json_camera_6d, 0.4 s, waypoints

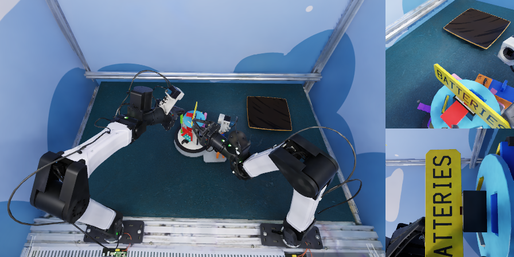R 11 -14 811, -74 -57 35, -4 55 83, 39. L -43 -64 804, 73 -18 65, 57 70 -44, 0. Camera 847, 0 -57 -82
{"right": {"position": [0.011, -0.014, 0.811], "rotation": [0.669, -0.604, 0.434, -0.040, 0.554, 0.832], "gripper": 0.039}, "left": {"position": [-0.043, -0.064, 0.804], "rotation": [0.374, -0.695, -0.614, 0.568, 0.695, -0.440], "gripper": 0.000}}

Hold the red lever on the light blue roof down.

{"right": {"position": [0.026, -0.007, 0.800], "rotation": [0.669, -0.605, 0.431, -0.053, 0.540, 0.840], "gripper": 0.037}, "left": {"position": [-0.043, -0.064, 0.804], "rotation": [0.374, -0.695, -0.614, 0.568, 0.695, -0.440], "gripper": 0.000}}
